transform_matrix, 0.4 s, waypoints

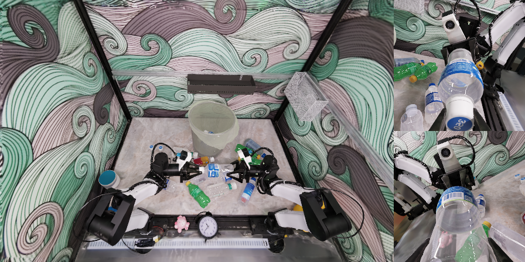R 200 -81 213, 0 100 0, 86 0 -51, 59. L 201 54 218, 2 -100 -4, -98 -2 21, 29. Camera -142 84 913, 64 -2 -77, 0 -100 2
right matrix: 0.511 0.860 -0.001 0.200 0.004 -0.001 1.000 -0.081 0.860 -0.511 -0.004 0.213; gripper: 0.059
left matrix: 0.216 -0.976 0.017 0.201 -0.032 -0.025 -0.999 0.054 0.976 0.215 -0.037 0.218; gripper: 0.029

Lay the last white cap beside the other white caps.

right matrix: 0.508 0.861 0.005 0.201 0.001 -0.007 1.000 -0.081 0.861 -0.508 -0.004 0.212; gripper: 0.018
left matrix: 0.945 -0.326 0.020 0.201 0.006 -0.043 -0.999 0.061 0.327 0.944 -0.039 0.218; gripper: 0.000
